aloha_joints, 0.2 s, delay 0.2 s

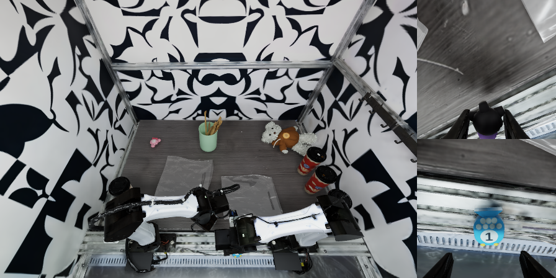R joints 94 88 57 -59 1 86, -18 -51 68, 0 1 -100, 14 -99 -1, 71. L joints -71 85 49 -52 0 -35, 74 82 46, 0 -1 -100, -59 -81 1, 36. Camera -127 59 895, 62 0 -78, 0 -100 0
[-1.237, 1.489, 0.862, -0.912, 0.007, -0.609, 0.41, 1.642, 1.529, 0.993, -1.025, 0.009, 1.493, 0.80]

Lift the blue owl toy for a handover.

[-1.042, 1.414, 0.796, -0.925, 0.010, -0.369, 0.27, 1.649, 1.562, 0.894, -0.881, 0.009, 1.468, 0.80]
